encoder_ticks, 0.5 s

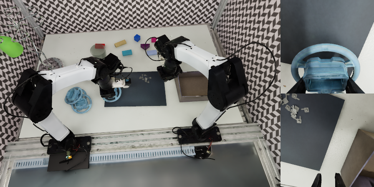R joints 25 91 70 -64 1 10, 266 -181 109, 5 1 -100, 26 -97 1, 19. L joints -41 96 64 -51 -4 44, 244 109 65, 11 -3 -99, -99 -10 -11, 59. Camera -182 -31 836, 46 -1 -89, -7 -100 -2
2337,3084,2844,1321,2056,2162,19,1581,3136,2774,1465,2002,2552,59

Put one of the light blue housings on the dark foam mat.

2337,3084,2844,1321,2056,2162,20,1540,3341,2937,1434,2039,2515,52
